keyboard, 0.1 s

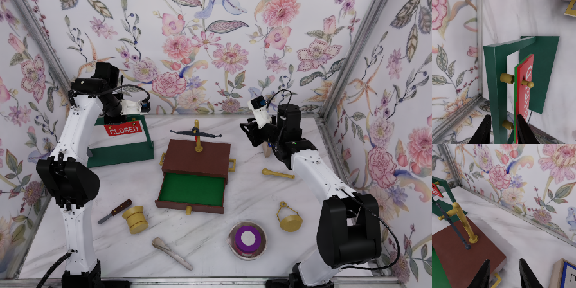R 102 612 601, -58 36 73, 79 0 62, 32. L -337 635 660, -7 87 48, 15 49 -86, 28. Camera 865, 0 77 64, 100 0 0

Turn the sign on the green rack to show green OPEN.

L> s1 x1
